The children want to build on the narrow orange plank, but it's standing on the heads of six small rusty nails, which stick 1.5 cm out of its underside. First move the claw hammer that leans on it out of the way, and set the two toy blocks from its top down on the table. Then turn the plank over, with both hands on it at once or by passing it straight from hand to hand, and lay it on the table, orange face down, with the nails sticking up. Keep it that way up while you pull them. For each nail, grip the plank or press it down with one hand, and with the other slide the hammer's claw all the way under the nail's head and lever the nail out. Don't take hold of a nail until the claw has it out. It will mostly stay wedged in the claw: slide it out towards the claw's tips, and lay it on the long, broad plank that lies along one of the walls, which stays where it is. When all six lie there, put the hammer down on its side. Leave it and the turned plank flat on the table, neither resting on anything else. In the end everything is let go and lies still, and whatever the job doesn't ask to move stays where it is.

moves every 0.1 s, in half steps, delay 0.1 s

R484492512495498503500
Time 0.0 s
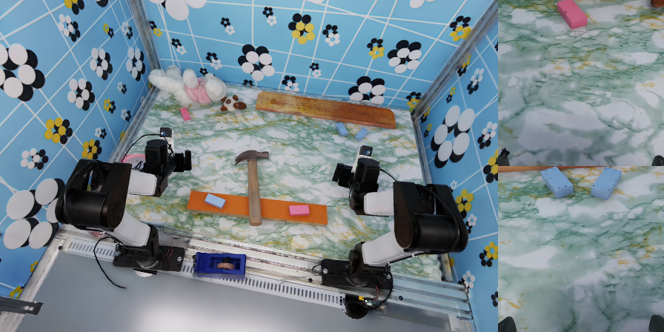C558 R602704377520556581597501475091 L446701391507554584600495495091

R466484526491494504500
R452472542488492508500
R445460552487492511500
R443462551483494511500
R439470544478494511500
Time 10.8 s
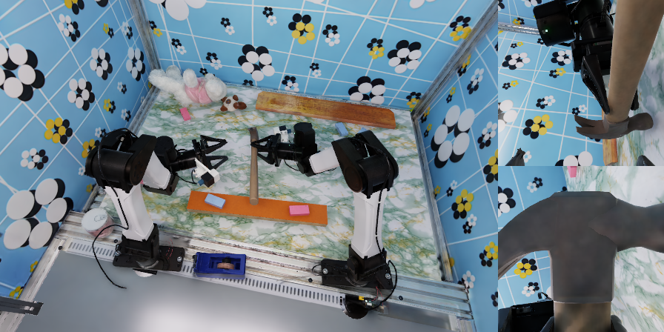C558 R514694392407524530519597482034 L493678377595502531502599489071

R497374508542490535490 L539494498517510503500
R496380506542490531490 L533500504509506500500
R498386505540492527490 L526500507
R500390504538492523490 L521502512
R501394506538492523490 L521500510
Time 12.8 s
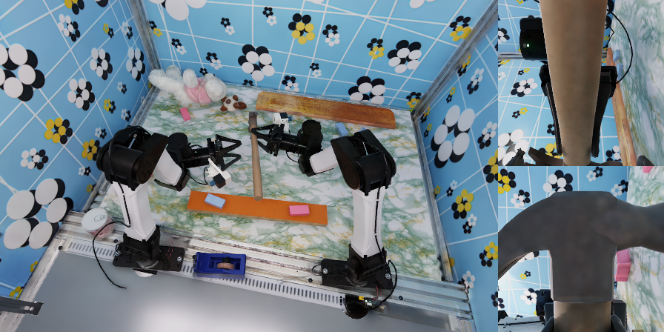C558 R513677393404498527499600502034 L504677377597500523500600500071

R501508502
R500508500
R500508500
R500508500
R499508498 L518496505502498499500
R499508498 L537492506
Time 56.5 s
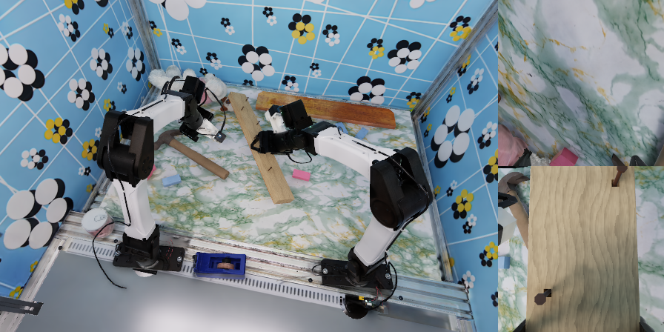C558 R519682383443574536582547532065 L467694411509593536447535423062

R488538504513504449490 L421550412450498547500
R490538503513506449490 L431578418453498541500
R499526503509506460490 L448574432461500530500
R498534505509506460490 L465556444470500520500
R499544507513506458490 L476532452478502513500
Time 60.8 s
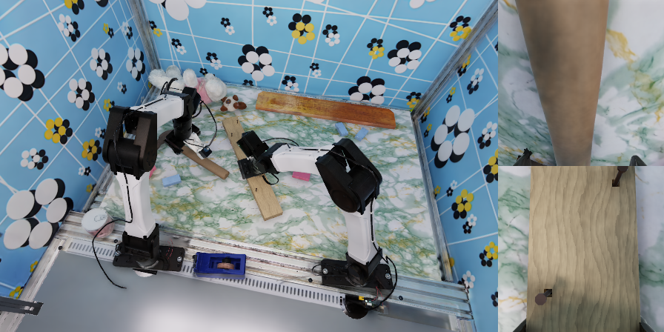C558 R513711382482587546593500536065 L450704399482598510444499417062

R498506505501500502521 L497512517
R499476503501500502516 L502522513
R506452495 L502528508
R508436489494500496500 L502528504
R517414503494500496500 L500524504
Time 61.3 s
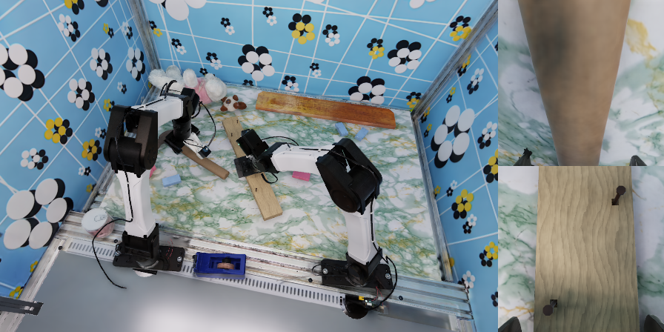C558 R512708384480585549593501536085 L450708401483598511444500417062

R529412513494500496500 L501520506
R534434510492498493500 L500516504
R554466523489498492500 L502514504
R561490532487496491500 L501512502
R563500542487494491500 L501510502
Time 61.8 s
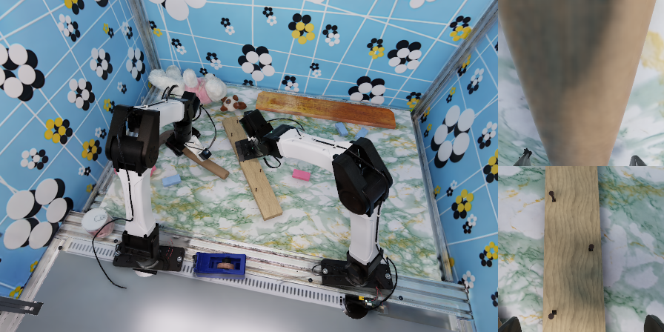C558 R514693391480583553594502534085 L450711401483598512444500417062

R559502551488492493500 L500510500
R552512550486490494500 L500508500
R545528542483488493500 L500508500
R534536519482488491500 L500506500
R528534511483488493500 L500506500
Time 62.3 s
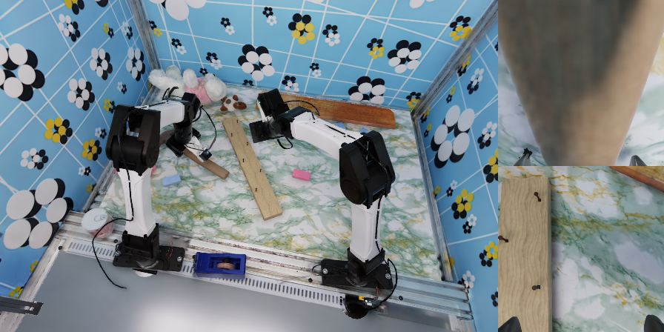C558 R525688406481581555595500532085 L450712401483598512444501417062

R523530506484490495500 L500506500
R521528510485490496500 L499506498
R523528511485492496500 L499506498
R521530505482492495500
R515532499482492495500
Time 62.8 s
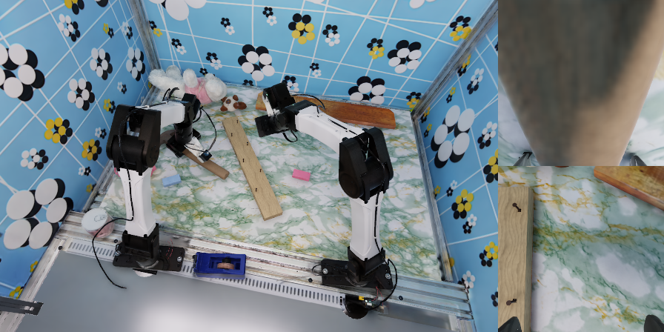C558 R530688412482582555594499533085 L450713401483598512444500417062

R513532496483492497500
R514532493483492497500
R515532495483494497500
R513532496485494496500 L500502500
R509532491485494496500
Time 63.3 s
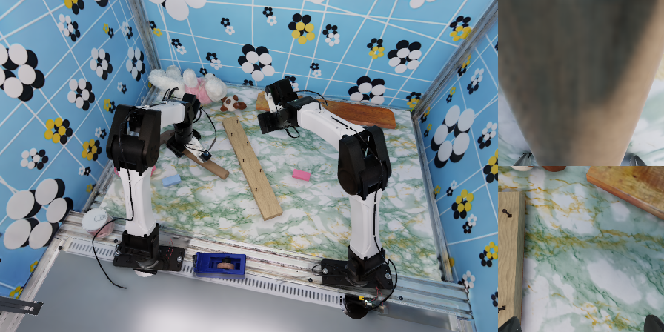C558 R532687415482582554594499534085 L450713401483598512443500418062

R506534486485494496500
R505532484483494497500
R505532484484494499500
R505532484484494499500
R505532484486494498500
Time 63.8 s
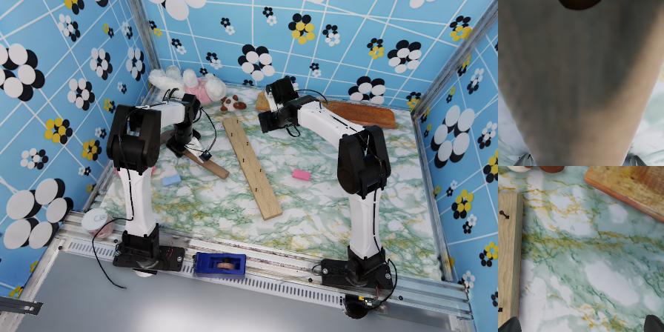C558 R532688415481583553594499534085 L450713401483598512443500418062

R504528485487496497500
R501518488490496498500
R499508494
hold
hold
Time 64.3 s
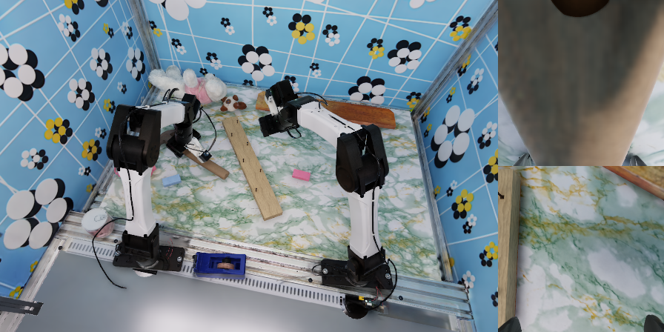C558 R533692413481586547593500537085 L450713401483598512443500418062

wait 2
L506498495
L513496491
L516496488
L514496488
L517496485
L522498482
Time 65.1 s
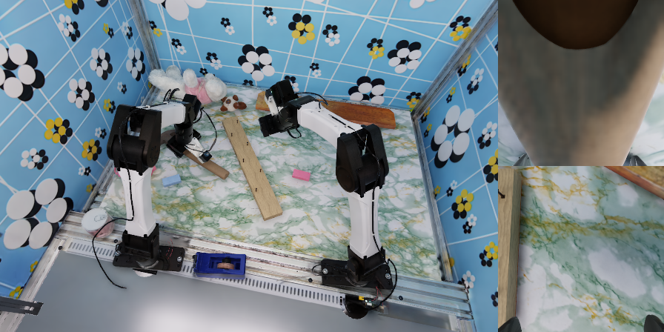C558 R533692413481586547593501537085 L450713401482598512443500418062

L527498478
L530500476
L529500477497498495500
L525500479495498494500
L523500480495500494500
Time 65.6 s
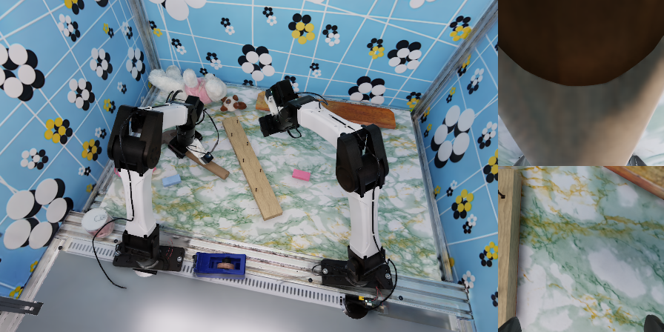C558 R533692413481586547593501537085 L451713400480597514444500417062

L522500480495500494500
L522500482495500494500
L522500480495500494500
L520500481495500494500
L515500486496500493500
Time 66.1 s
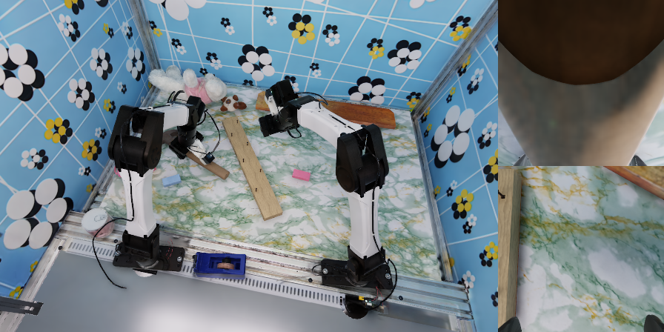C558 R533692413481586547593501537085 L452713400480597514444500417062

L508500489497500495500
L504500494
L500500496
hold
hold
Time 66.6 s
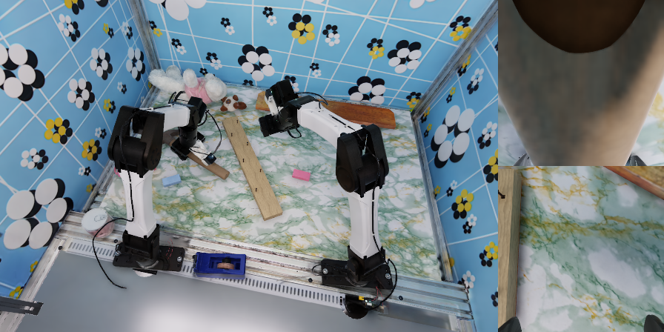C558 R533692413481586547593501537085 L454713398482598513444501417062

hold
hold
hold
L497500499498500501460
L497500499498500501460
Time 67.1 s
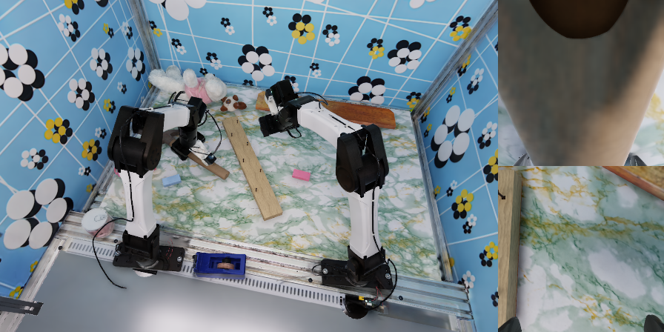C558 R533691413481586547593501537085 L454713398483598512444501417054

L496484504501500502468
L494470505501500502478
L494442505501500502478
L494414505502500504478
R501498506503500501500 L500392491496494497490
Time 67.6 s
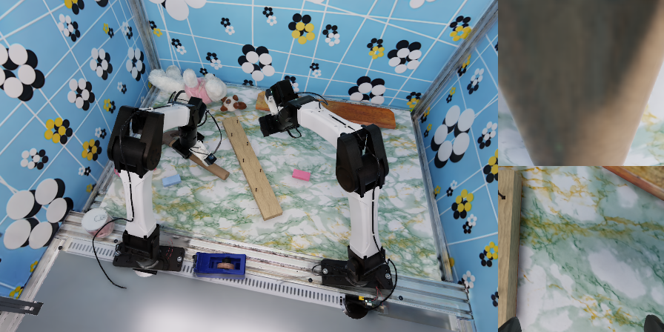C558 R533691413481586547593501537085 L455713396485598509444499417035

R500498513 L504376485495488494490
R499496516505500502500 L504376494502486495490
R499498521 L509376505508478489490
R498500523505500502500 L513384509512470483490
R498500528505500502500 L520388508511464477490
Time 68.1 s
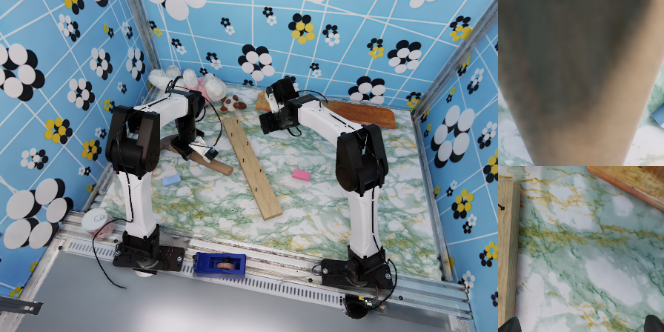C558 R533690416480585550593501536085 L458703388493599492450490414035

R501500529507498501500 L526390507509462473490
R498498528507498501500 L524390508508458471490
R498498528507498501500 L524388508509458469490
R496498529508498503500 L527390505508458467490
R496498529508498503500 L528390502507458465490
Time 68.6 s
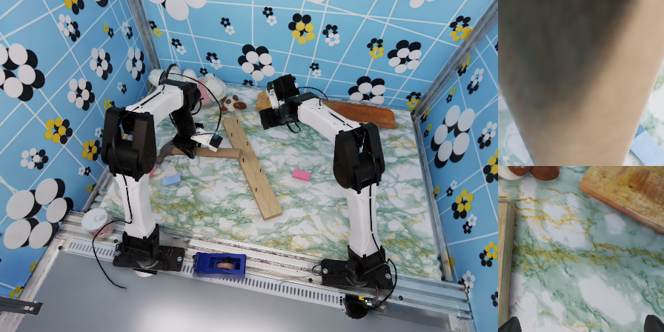C558 R533690422480582553594500535085 L465693384513598484470489405035

R496498529508498503500 L532390502506458463490
R495498531508496503500 L535390503506458463490
R495496529508496503505 L535390503507458461490
R495498529508496503505 L537390502507458461490
R494498528506496504500 L538390499506456459490
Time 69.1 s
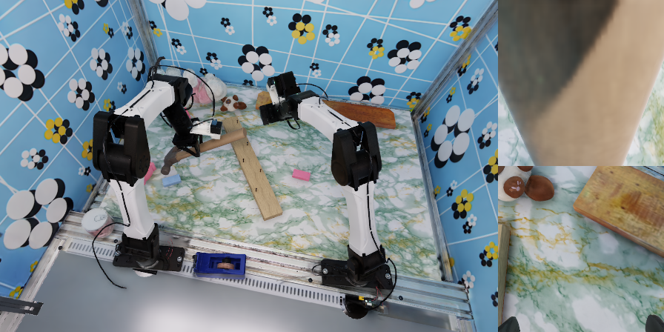C558 R533689427479579558594500535088 L470684380535592483492484402035

R492498529506496504500 L538394495504456458490
R490498529508496503500 L540400491500456455490
R489500528508496503500 L539402494502458454490
R486500527508496503500 L540400500504458454490
R485500528508496503500 L542398504507458452490
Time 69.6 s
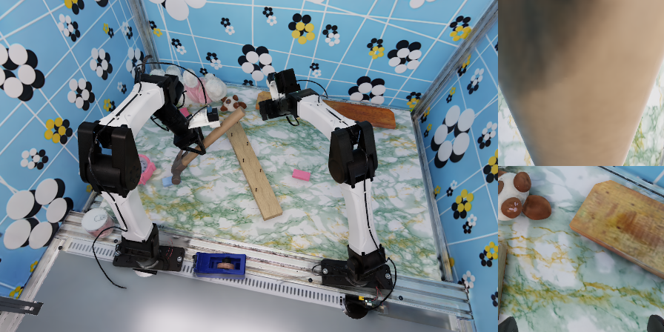C558 R532688433477576561594500535089 L476674374556582487515474405035

R482500527508496503500 L542398508510460453490
R478500524508498503500 L540398509513462454490
R475502521506498504500 L541404515516466456490
R471504519506498504500 L540408518517468458490
R467506514506498504500 L543414523520472459490
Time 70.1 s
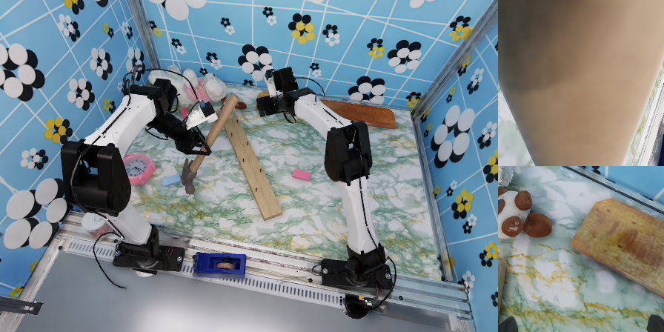C558 R530688438476573564594500535089 L480667369569572495532463413035

R465506511506498504500 L546416526523476460490
R462506505505498502500 L549418527525480461490
R456506502505498502500 L550416529525482461490
R453506501 L549414531528482462490
R455506500505500502500 L550412533531484463490
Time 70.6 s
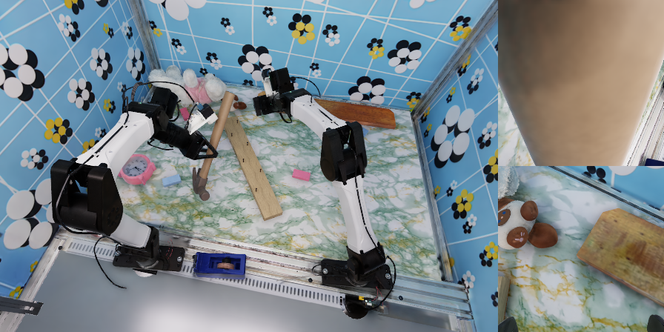C558 R526689440474570566593500536089 L485667366577563505544452424035

R459508498 L550410533532484462490
R462510496 L549404536534486461490
R461510497504502503500 L547400537536484460490
R461510497 L548396539539484461490
R460508495 L549392540540484460490
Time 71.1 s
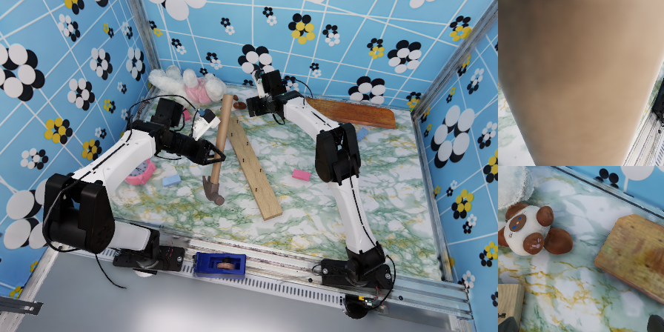C558 R520690440474569567593500536089 L491669363582557511549443434035

R460508495 L548390543541482462490
R461508497504500503500 L545386549543480461490
R462510494 L543384550544476463490
R462512494 L542378553548474461490
R462510494503502501500 L543372555548470458490
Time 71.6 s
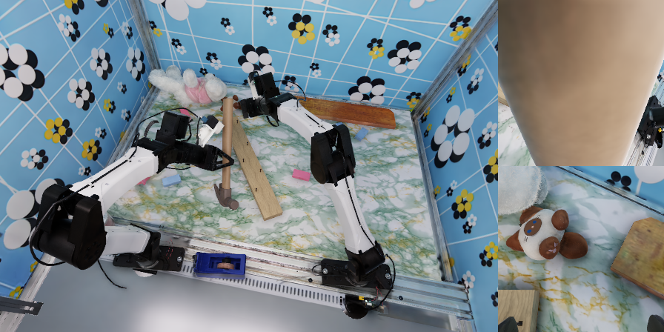C558 R515691440473568568593501537089 L497671361585550517549434443035

R469508495 L533368557551476464490
R479506495 L524364562555480466490
R485506496 L518360563556486470490
R490504498 L516362559559490471490
R490504498 L515364553558492473490
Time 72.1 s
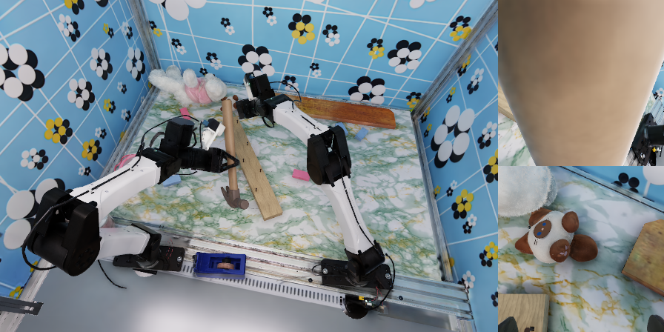C558 R511691439473567569593500537089 L500671361586546523551430450035

R480506496 L523364551556484468490
R472510494503500501500 L532368547552478461490
R465510493 L543378541545472455490
R465510493 L544398534535468454490
R467508496 L542410531528464453490
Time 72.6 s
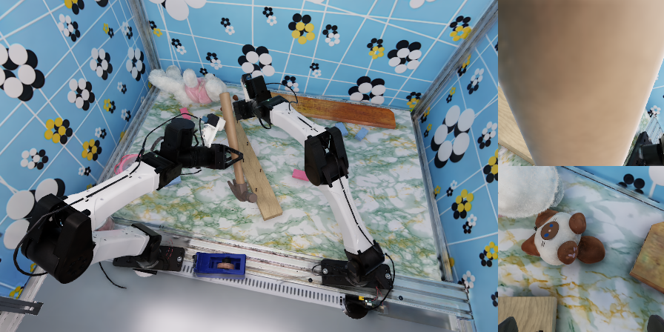C558 R508692439473567569593500536089 L504665362587538533550430448035

R471508496503500501500 L542404531528462448490
R473508495 L542386531533462441490
R474512493 L543370532536462438490
R471510496501502502500 L546372526538468437490
R472512494 L547378519538474437490
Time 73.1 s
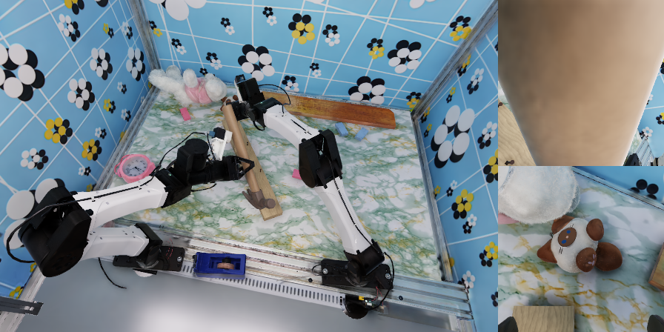C558 R502693439472565571593501537089 L512669358585531542549423459035

R474512493 L539400516538480441490
R476512492 L530416516535484445490
R481514489499500498500 L517434525531484455490
R486518489 L508442530529486463490
R490518489 L505442533526486467490
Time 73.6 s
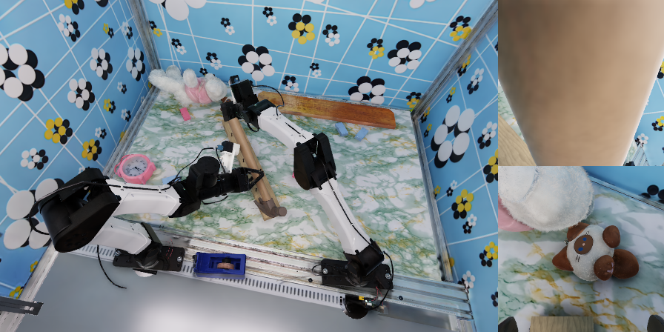C558 R497693439471563572593501537089 L518678354585527544546420461035

R492518493 L507438532527486469490
R493516495 L510420533530488465490
R488518495 L509414531531488467490
R483520493 L508418530530488470490
R480526492 L506418530528488471490
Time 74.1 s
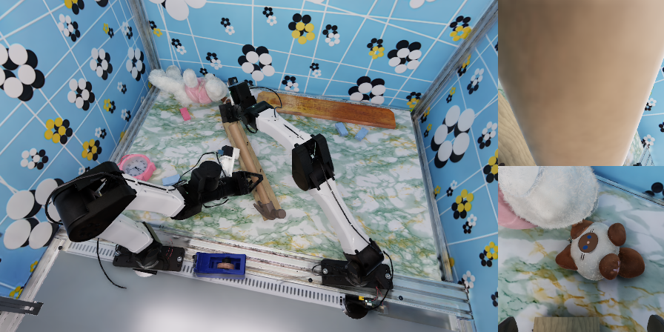C558 R496695439471563572593501536089 L518683355585528545546419463035

R481532489 L507418528528488471490
R488536488 L507418528528490471490
R494532492 L507418528528490471490
R497528495 L507418528528490471490
R498528496 L505418529529488472490
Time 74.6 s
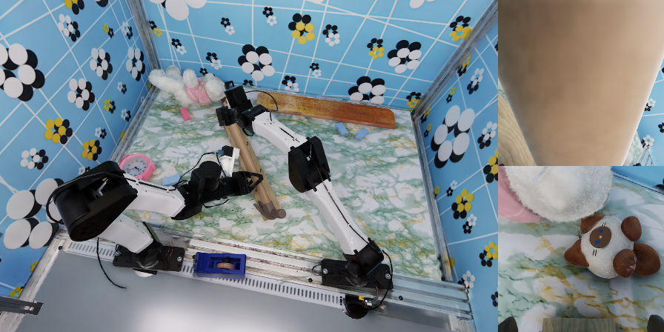C558 R493698438471563572593501537089 L518683355585528545546419463035

R498530496 L506418526527490473490
R497536495 L506418521527492473490
R499538494 L509420518524496472490
R501534493 L511422513522498473490
R500530491 L511426508521500474490
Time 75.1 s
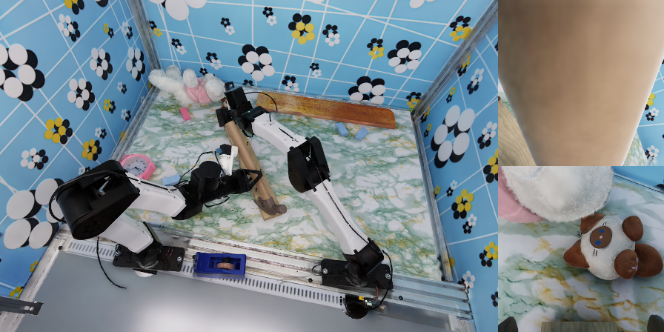C558 R492700439471562572593501537089 L518682357583525550547420462035

R500526491 L510434506518500478490
R500524491 L509442505516502479490
R501520493 L508450503512502483490
R499516494 L505460502509502487490
R498508496 L504474503506500490490
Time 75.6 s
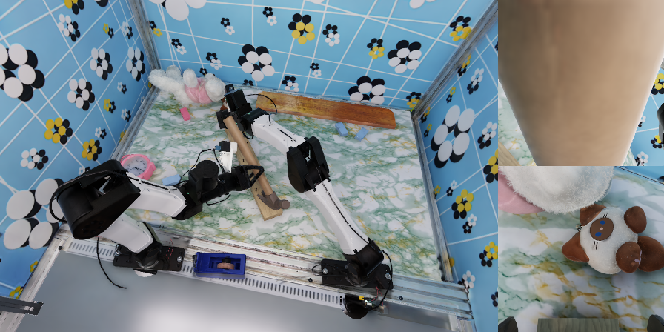C558 R493702438471564572593501536089 L519676358584516552541420457035

R499506498 L503482501504500494490
R499506498 L503486501
R502506499 L502494499
R502506499
R502504499
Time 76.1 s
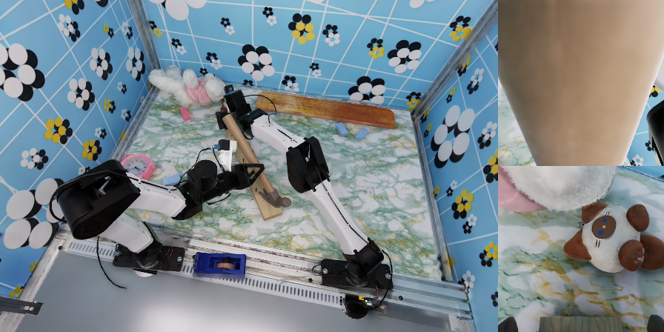C558 R492703438471564572593501537089 L519673358585512552539419455035

hold
hold
hold
L501496502
hold
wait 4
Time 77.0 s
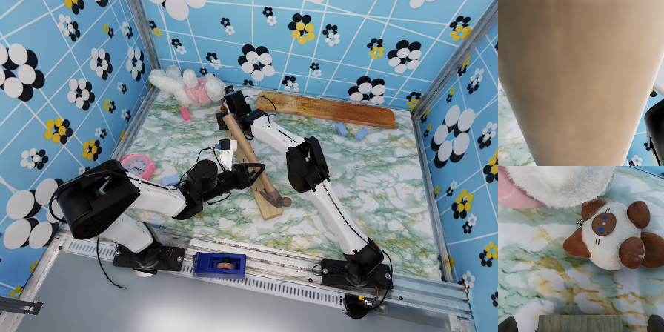C558 R493703438472564571593501537089 L519673358585511552538419455035

hold
hold
hold
hold
hold
hold
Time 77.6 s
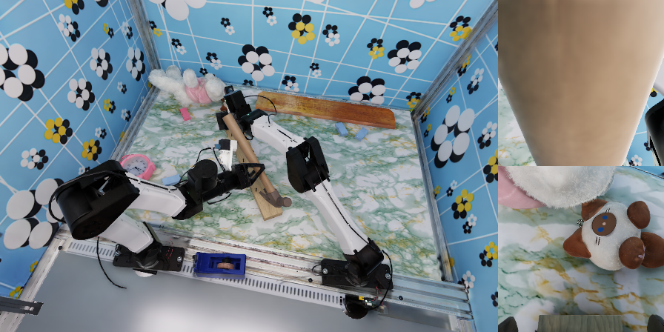C558 R493703438472564571593501537089 L519673358585512552538419456035

hold
R498512501 L498510501
R497522499 L498520501
R497528499503500501500 L498526501
R497526499 L497526499
R496518500 L496530497
R493504504 L494530496
